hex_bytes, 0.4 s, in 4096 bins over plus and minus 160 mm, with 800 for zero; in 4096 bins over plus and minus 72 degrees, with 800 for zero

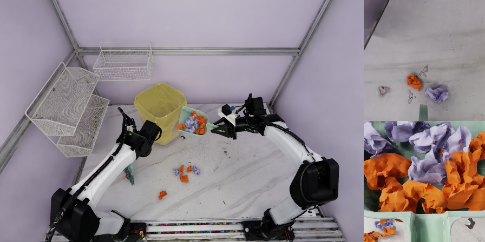R 151 638 484, -91 40 13, 16 3 99, 24. L -219 689 419, -50 72 48, 85 31 42, 8. Camera 893, 1 77 63, 100 -1 0

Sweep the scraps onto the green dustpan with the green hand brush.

9FE7D491474081A85AFFF7115EA9BB85B7F7804FFF
